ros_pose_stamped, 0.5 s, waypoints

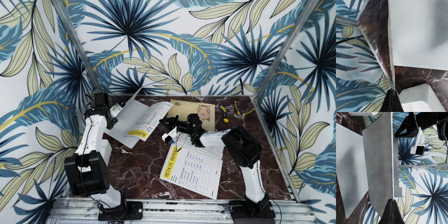R 400 114 172, 34 94 -2, 1 2 100, 1. L 406 400 191, 50 26 -83, -51 -68 -52, 2. Camera -105 79 896, 62 0 -79, -1 -100 -1
right_pose: {position: {x: 0.4001, y: 0.1137, z: 0.1720}, orientation: {x: 0.126, y: 0.703, z: 0.690, w: 0.120}}
right_gripper: {position: 0.0007}
left_pose: {position: {x: 0.4055, y: 0.4001, z: 0.1910}, orientation: {x: -0.895, y: 0.335, z: -0.199, w: 0.217}}
left_gripper: {position: 0.0021}

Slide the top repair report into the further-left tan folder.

right_pose: {position: {x: 0.4396, y: 0.1690, z: 0.0990}, orientation: {x: 0.164, y: 0.755, z: 0.627, w: 0.098}}
right_gripper: {position: 0.0000}
left_pose: {position: {x: 0.4055, y: 0.4002, z: 0.1911}, orientation: {x: -0.895, y: 0.335, z: -0.199, w: 0.218}}
left_gripper: {position: 0.0000}
